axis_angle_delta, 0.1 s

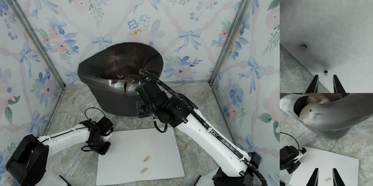R 280 -64 347, 64 31 -71, 32 -94 -12, 24. L 208 167 34, 0 0 -100, -42 -91 0, 25. Camera -115 -73 876, 66 3 -75, 0 -100 -4

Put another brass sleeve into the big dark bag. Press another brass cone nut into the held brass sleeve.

right position: -2.0 -1.3 -3.1; rotation: 0.10 0.53 -0.84 11.2; gripper: 2.5
